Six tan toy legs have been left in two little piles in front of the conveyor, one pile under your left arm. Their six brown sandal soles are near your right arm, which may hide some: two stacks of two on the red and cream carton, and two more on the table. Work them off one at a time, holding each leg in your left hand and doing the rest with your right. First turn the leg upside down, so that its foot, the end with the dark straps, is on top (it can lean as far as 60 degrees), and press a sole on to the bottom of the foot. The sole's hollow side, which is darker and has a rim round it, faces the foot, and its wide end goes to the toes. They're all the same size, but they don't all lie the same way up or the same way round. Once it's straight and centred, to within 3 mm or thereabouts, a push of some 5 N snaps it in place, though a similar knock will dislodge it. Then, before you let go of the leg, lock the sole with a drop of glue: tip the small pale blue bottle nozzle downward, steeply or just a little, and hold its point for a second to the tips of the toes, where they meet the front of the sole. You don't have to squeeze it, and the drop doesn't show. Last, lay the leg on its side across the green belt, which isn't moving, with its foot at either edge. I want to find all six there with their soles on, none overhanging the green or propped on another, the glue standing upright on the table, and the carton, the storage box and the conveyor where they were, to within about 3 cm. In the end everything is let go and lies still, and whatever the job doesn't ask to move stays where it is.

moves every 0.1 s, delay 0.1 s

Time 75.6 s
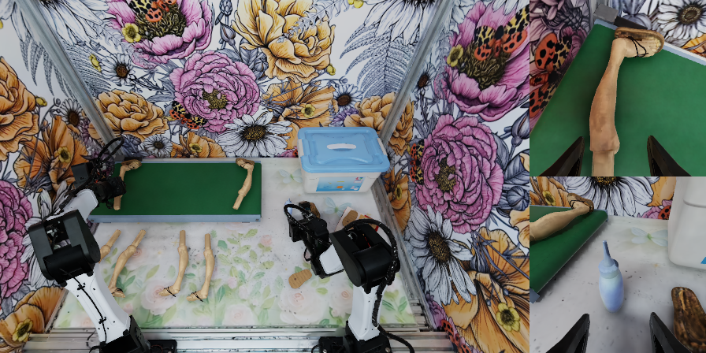C550 R531710383471534590596505529054 L361700406488571570593484532058

R535513480466514500500 L568503442487502491500
R535513480464515500500 L567504441487500494500
R537511478463516501500 L564502441488499496500
R540509474461518501505 L562500441489498498500
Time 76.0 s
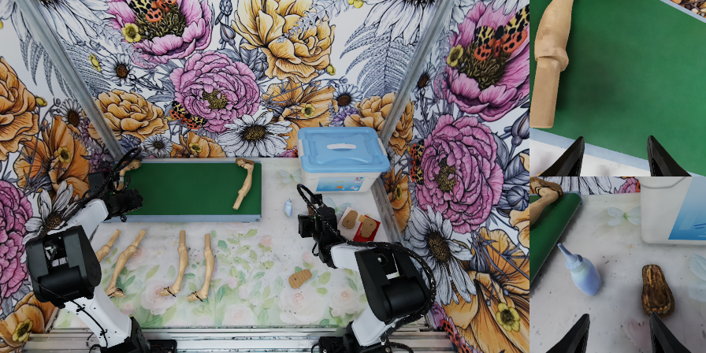C550 R542708381483558579598513511054 L386702386498581558593480531058

R541507471459520502505 L560501440490497499500
R542503468458521502500 L558503440490496501500
R543501465456522502500 L556505439491496502500
R545501461454524503500 L554506439492495504500
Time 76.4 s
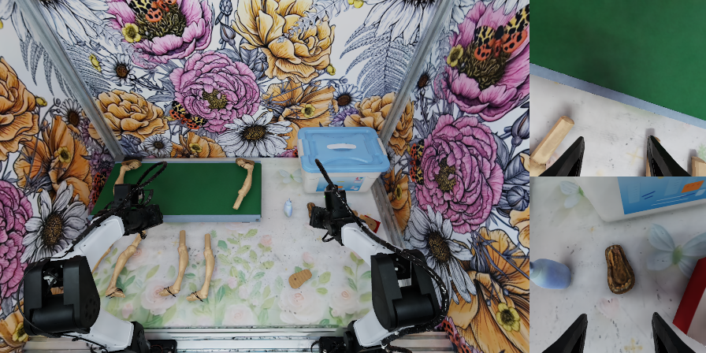C550 R554704379494578562598517489058 L406702371499586552594482530058

R545504458451525503500 L552506439493494505500
R543505459453524503505 L551506440495493506500
R539501463457522503505 L549506441496492507500
R529501469467516503500 L547507441498492507500
